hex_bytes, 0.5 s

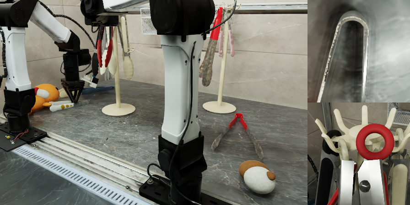R -154 4 836, 3 13 99, 100 -1 -3, 37. L -344 338 960, -2 100 -4, 66 -1 -75, 20. Camera 372, 0 34 94, 100 0 0

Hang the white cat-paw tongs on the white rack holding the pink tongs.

7A47F883A7F97F57EAFFF7F380E8F17E67F8810CB0
